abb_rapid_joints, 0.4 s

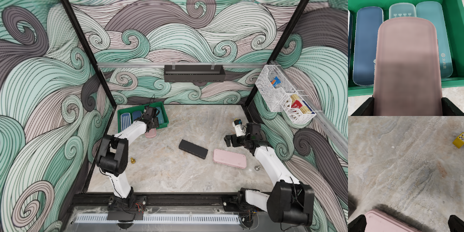R joints -7 70 45 -26 -11 -12, 330 -306 147, 65 13 -75, 18 -98 -1, 94. L joints -16 103 73 -24 -18 -21, 457 226 127, 63 14 -77, 20 -98 -2, 74. Camera -128 50 895, 65 1 -76, 1 -100 -1
T_ROB_R: MoveAbsJ [-6.9,69.5,45.4,-25.8,-11.3,-12.2], vmax, fine, tool0;
T_ROB_R: g_MoveTo 93.6;
T_ROB_L: MoveAbsJ [-16.5,103.4,73.1,-23.6,-18.2,-21.2], vmax, fine, tool0;
T_ROB_L: g_MoveTo 74.0;

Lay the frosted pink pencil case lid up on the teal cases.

T_ROB_R: g_MoveTo 93.7;
T_ROB_L: MoveAbsJ [-11.8,115.9,92.3,-27.2,-16.0,-18.3], vmax, fine, tool0;
T_ROB_L: g_MoveTo 33.4;
